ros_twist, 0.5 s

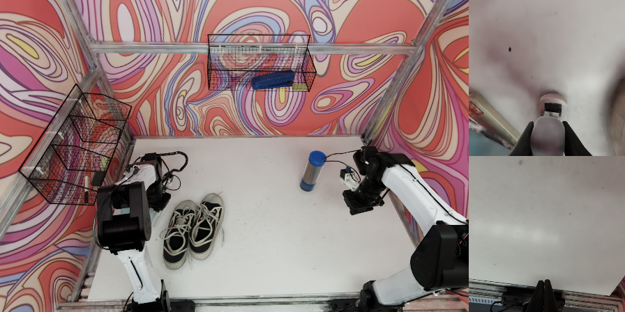R 260 -301 147, -1 0 -100, 17 -99 -1, 0. L 343 379 38, 2 18 -98, -36 -92 -17, 27. Camera -132 95 884, 65 -2 -76, -2 -100 0

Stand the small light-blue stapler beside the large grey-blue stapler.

right_twist: {linear: {x: 0.000, y: 0.000, z: 0.000}, angular: {x: 0.00, y: 0.00, z: 0.00}}
right_gripper: {position: 0.000}
left_twist: {linear: {x: 0.001, y: 0.000, z: -0.009}, angular: {x: 0.00, y: -0.01, z: 0.00}}
left_gripper: {position: 0.000}
